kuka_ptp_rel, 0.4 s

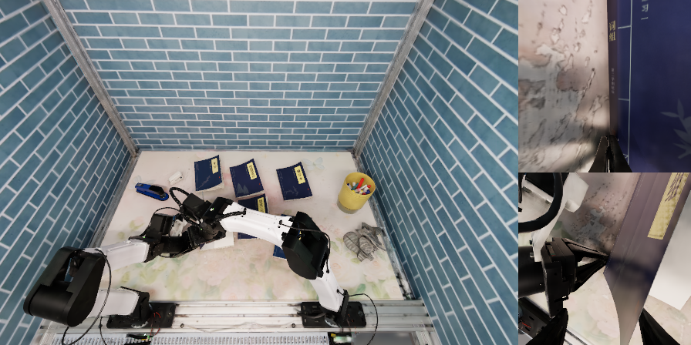R joints 62 118 99 -51 -3 36, 216 125 108, 11 35 -93, 46 -85 -26, 67. L joints -12 78 20 -2 29 -33, 234 168 13, 32 -57 -76, 9 -78 62, 0. Camera -134 -58 887, 64 -1 -77, -1 -100 1

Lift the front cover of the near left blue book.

R: PTP_REL {A1 -0.44, A2 -2.89, A3 -6.82, A4 10.15, A5 1.47, A6 7.58}
R: GRIP(65.9)
L: PTP_REL {A1 -0.23, A2 -0.36, A3 -0.02, A4 -0.25, A5 -0.12, A6 -0.23}
